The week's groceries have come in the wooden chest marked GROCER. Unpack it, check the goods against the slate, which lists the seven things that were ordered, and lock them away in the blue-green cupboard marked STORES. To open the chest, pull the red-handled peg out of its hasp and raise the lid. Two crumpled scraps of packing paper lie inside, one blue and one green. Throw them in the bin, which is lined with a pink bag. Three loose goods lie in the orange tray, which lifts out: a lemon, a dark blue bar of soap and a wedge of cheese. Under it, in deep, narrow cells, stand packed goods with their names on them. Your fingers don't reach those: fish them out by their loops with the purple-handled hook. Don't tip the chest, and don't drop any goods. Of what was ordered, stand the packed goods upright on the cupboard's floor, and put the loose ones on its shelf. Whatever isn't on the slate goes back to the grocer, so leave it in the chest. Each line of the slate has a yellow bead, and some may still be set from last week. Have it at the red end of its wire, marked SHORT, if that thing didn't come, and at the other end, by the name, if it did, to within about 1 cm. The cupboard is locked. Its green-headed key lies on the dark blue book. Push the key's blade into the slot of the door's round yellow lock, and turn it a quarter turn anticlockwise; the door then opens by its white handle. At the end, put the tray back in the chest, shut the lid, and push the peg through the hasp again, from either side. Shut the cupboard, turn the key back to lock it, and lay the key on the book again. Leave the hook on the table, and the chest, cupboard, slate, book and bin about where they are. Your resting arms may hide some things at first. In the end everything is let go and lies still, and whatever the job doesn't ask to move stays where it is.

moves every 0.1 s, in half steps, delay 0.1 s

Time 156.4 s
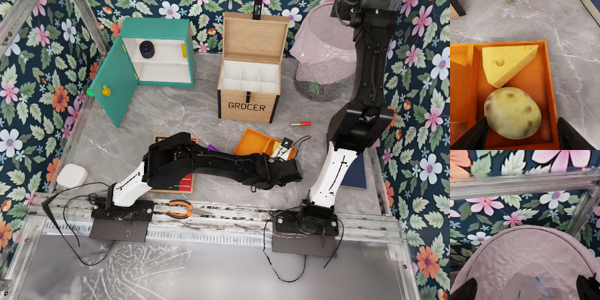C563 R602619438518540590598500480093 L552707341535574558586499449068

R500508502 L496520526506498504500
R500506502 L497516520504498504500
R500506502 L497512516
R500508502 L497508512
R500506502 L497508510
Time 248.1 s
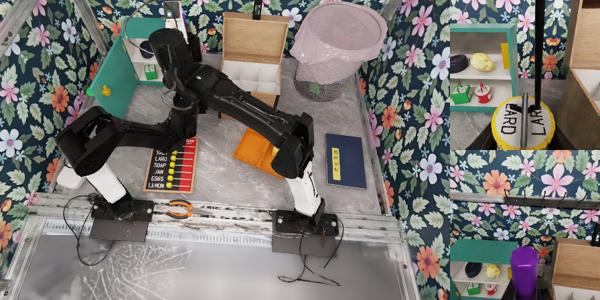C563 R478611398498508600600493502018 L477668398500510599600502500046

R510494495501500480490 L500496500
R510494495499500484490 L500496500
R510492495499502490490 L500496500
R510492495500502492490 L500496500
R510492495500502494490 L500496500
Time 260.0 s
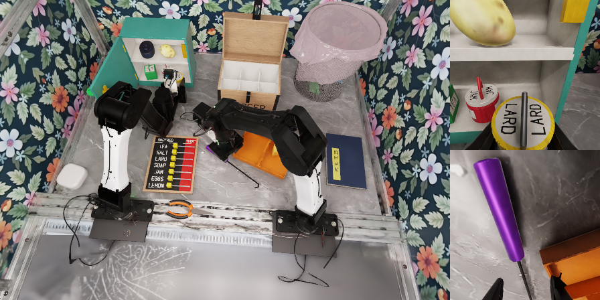C563 R510704348509600501578492563043 L458695431511508599599500489046

R504440526555552523500 L502510530
R506440528555552523500 L500510530
R508440528556552525500 L500510530
R508438528556552525500 L496512532
R510438527558552525500 L496512532
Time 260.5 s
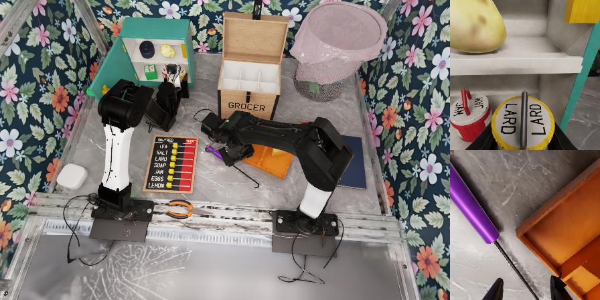C563 R518701345510598520591483537043 L459696437510509599599500490046

R510436525557554523500 L496510532
R512438525557554523500 L498510532
R513438523555554523500 L498512528
R519438523556554525500 L497514524
R521436521558554525500 L495516516
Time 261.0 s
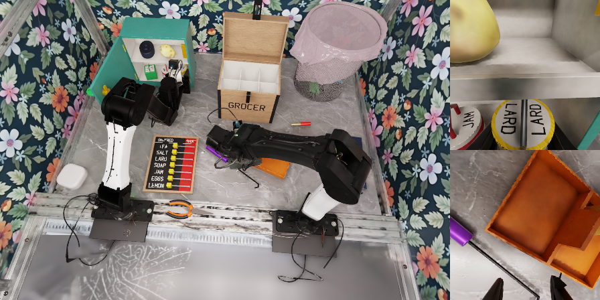C563 R525697343516591537598480507043 L460697443510509599600500490046

R525436519557554523500 L495518510
R527438516555554521500 L494516508
R531438514555556521500 L494516508
R535442514555554521500 L494512506
R535444516553552521500 L494510504
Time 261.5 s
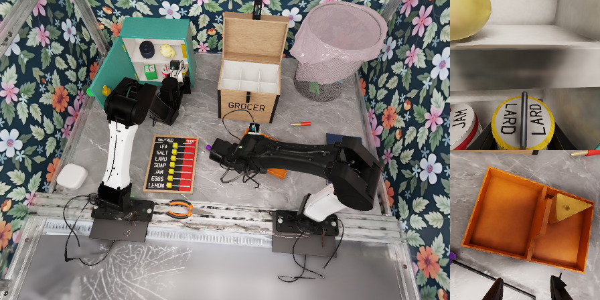C563 R533693341526582551596485475043 L460701445510511599599500490046

R525450519545540519500 L494504504
R514460527537526518500 L494500504
R504468532531516516500 L494498504
R498474534527510514500 L494498504
R490474539525506517500 L494498504
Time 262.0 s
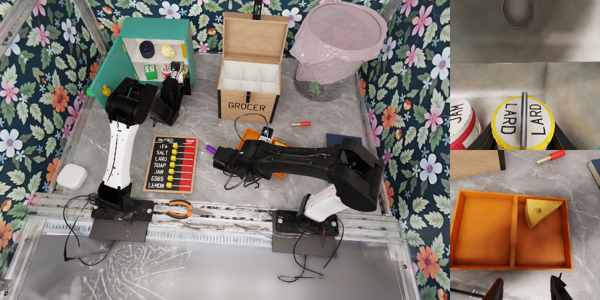C563 R539693340533577555591489460043 L460702445510512599599501490046

R488476541525504517500 L494500504
R486476541523504517500 L494502504
R486476541523502515500 L494502502
R482470537523500515500 L494502502
R482468533523500513500 L494502502
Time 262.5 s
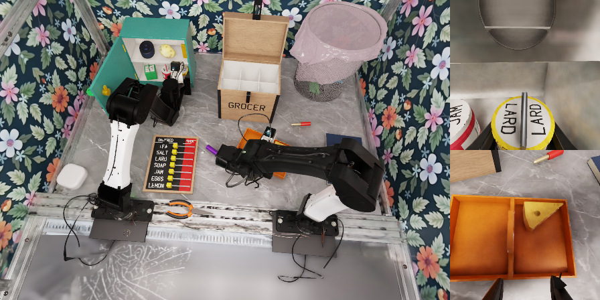C563 R540695343534577555590491457043 L460702445510511599599500490046

R480464529523500513500 L494502500
R482464529523500513500 L494502500
R482464529523500513500 L494502500
R484464529521500513500 L494502500
R485468525519500511500
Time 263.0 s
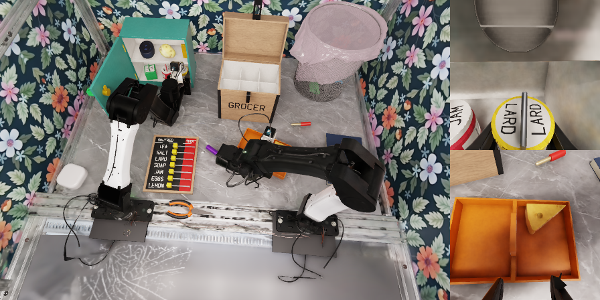C563 R539694344532575558590495458043 L460702445510510599599500489046

R489474519514500507500
R491484513508500504500
R491490509
R492494504
hold
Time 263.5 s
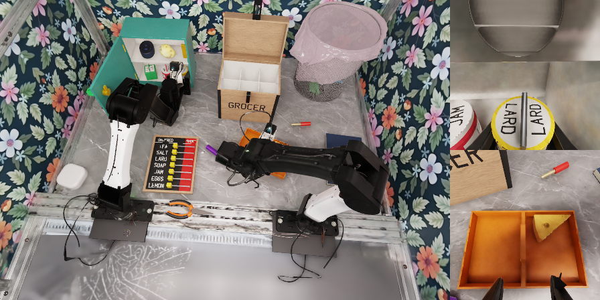C563 R538691346529572562590500457043 L459702445510510599599500490046

hold
hold
hold
R502502498498500500491 L500502500500498500514
R502502498498500500491 L500502500500498500510
R502502498498500500495 L500502500500498500506
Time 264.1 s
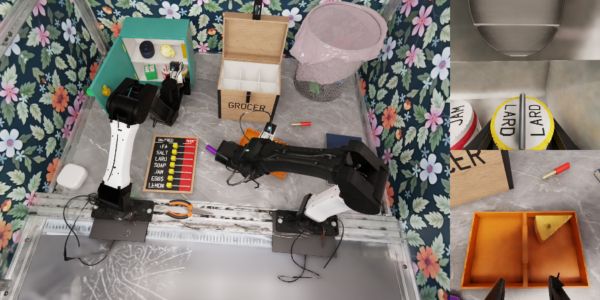C563 R538691347529572562590500457035 L458702445509511599600500491057

L506498500
L508498500
L506498500
L504498500
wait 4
L498494472
L496490442
L493486416
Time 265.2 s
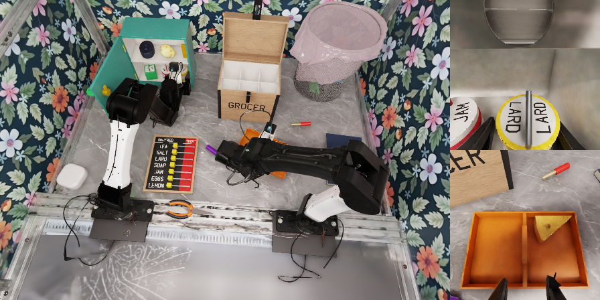C563 R538691347529573562590500457035 L458704443509511599600501491056

L494470408
R502504502 L497458410496498498500
R502508504 L497448412492498496500
R502510504 L498444432492496494500
R502512506 L498456432480496495500
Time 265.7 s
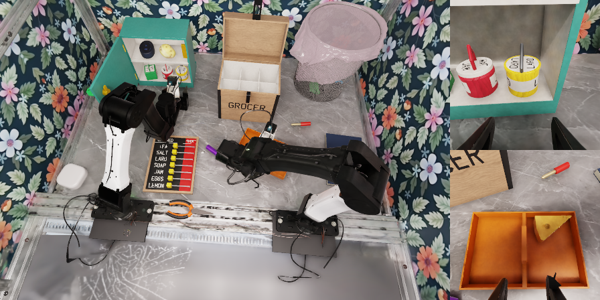C563 R538691347529573562590500457035 L458701424510517598599502489056

R504516508 L497480426464494498500
R505520510 L495498410448496501500
R505520510 L494506404442494504500
R503520510500500500500 L490520396436494506500
R501520510 L487538387430494508500
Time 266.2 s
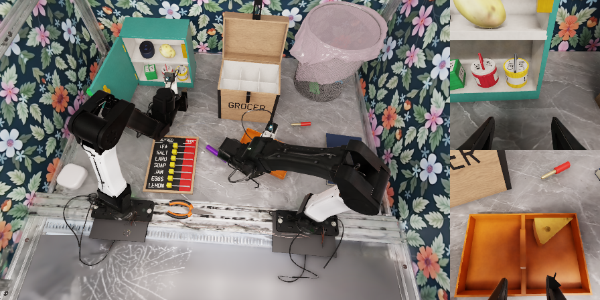C563 R539693349530573562590500457035 L460692412511535593599498489056

R501522512 L483546379427494510500
R503524510 L480542375427492510500
R503526512 L482530377428492510500
R503526512 L484520377432492508500
R500524508 L482520403446494507500
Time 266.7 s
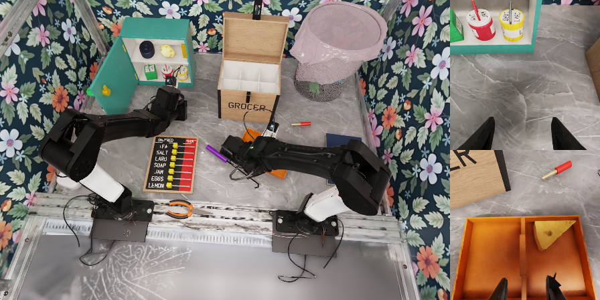C563 R540695351529573562590501456035 L461693394508566575600498491056

R500524508 L480522397446494507500
R501526510 L481518391444494507500
R502524508 L486508407454496505500
R503526510 L488498403454496505500
R503528512 L483498393450494505500
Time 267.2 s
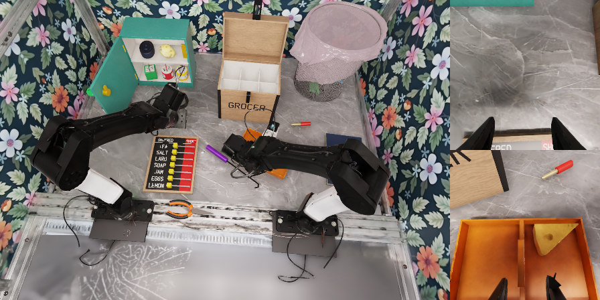C563 R541697352530573562590500456035 L461695381505583556600499492056

R503526510 L484500405456494505500
R503526512 L484496397454494505500
R501526512 L481496387450494507500
R501524510 L482496401456496507500
R503526510 L480492397456494507500
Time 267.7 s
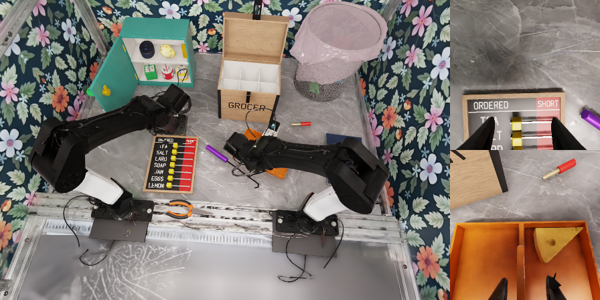C563 R543700354530573561590500456035 L462694367504594535600498492056

R501526510 L478494397456494507500
R503526512 L480492397456494507500
R500522508 L479490417466494506500
R498520508 L477490425468494508500
R498520506 L478490429470494508500
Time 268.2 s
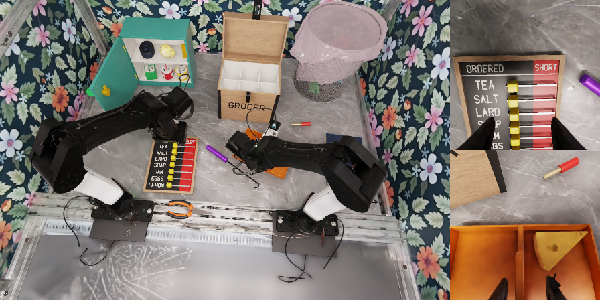C563 R543702356530573561590500456035 L462694356503598518600498493056

R500520506 L478490431472496508500
R500520504 L478492435474496508500
R500518504 L476494439474496508500
R500518504 L477492443476496507500
R500518504 L477490445478496507500
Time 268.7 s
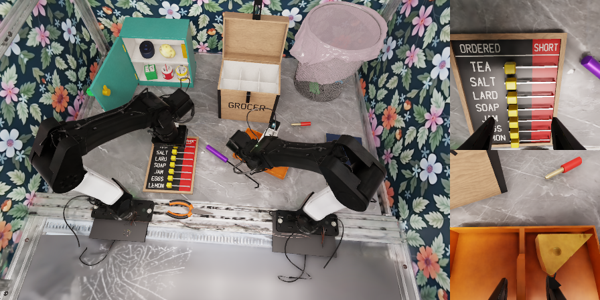C563 R543703357530573562590500457035 L463693351503599510600498493056

R500518502 L479492445478496507500
R500518502 L479490447478496507500
R500516500 L477490455483494509500
R500516500 L476492461485494509500
R500514500 L476494463487496509500
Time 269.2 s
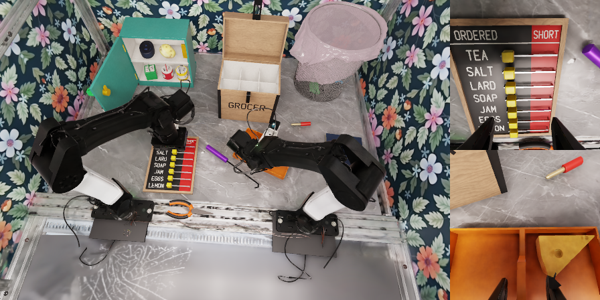C563 R544703357530573562590500457035 L463693348503600505600497494056

R500514500 L476494465487496509500
R500512500 L476494465487496509500
R500506500 L478494469489496509500
L482494475492498506500
L487494483494498504500
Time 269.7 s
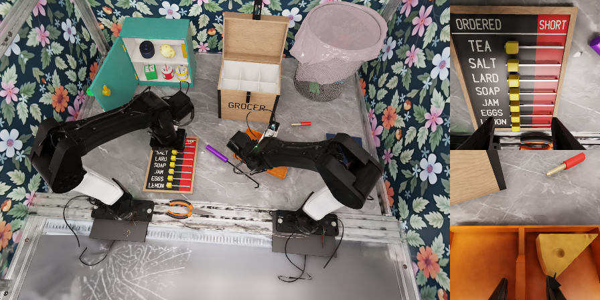C563 R544705357530573561590499457035 L461693345500600501600500495056

L491496491
L494500494
hold
hold
hold
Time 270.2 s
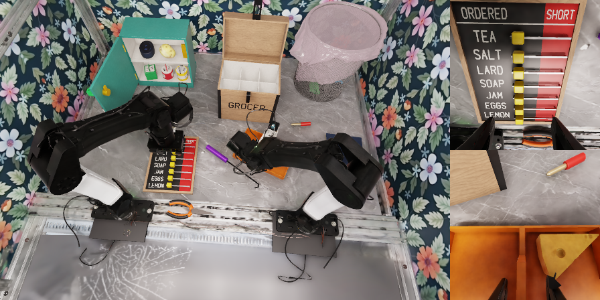C563 R544705357530573561590499457035 L460692343499600499600501496056

hold
R500500500498500500465 L491514517502500500495
R500500500498500500465 L480530531502500500495
R500500500500500500487 L473542544502502500490
R500500500500500500494 L467554546500504500490
R502500498498500498494 L469560546498508502490
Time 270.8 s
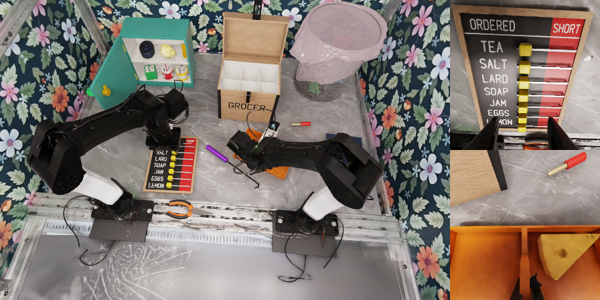C563 R543705357529573562590500457007 L456695348500600501600500499043

R502500498498500498494 L471564546498508502490
L482564535498510502490
L489564523500510500490
L495562512500508500490
L496562506500506500490
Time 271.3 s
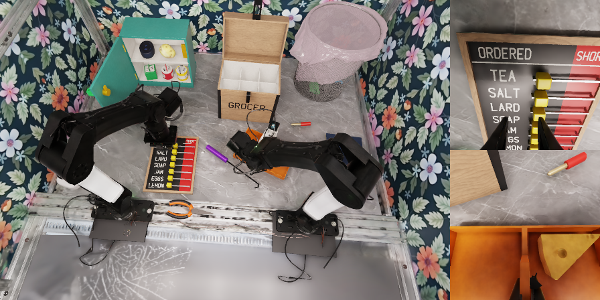C563 R543705357529573562590500457007 L453704354500600500600500497025

L498548506500504500490
L498534504498504500490
L502522504498504500491
L504518502498502502493
L516518499498502502495
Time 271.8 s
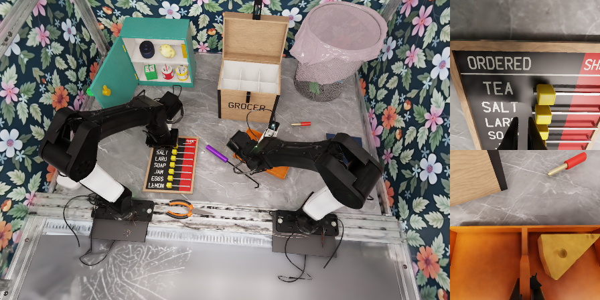C563 R543705357530573561590500457007 L453708355501600501600499496006

L528516498498502502495
L540514500
L544512503
L544510505
L544510503
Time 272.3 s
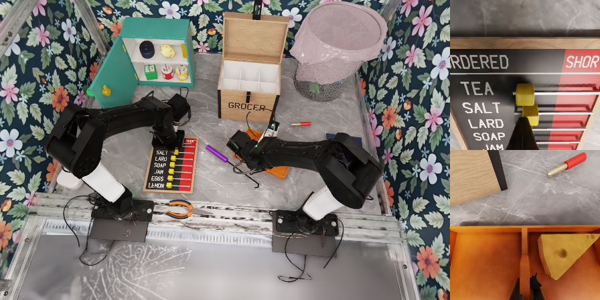C563 R543705357530573561590500457007 L460709354500600500600500494000

L540510504
L536510504
L528512502
L518512503
L514512501
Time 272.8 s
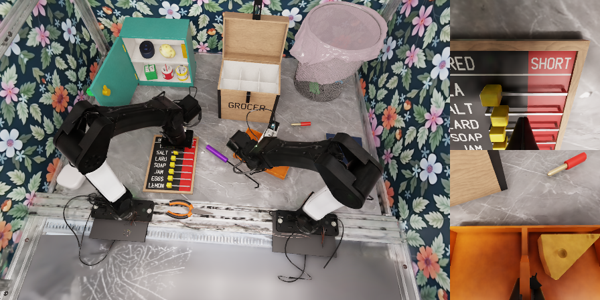C563 R543705357530573561590500457007 L466709354501600500600499495000

L516512503
L518512503
L520512501
L516512501
L510512501
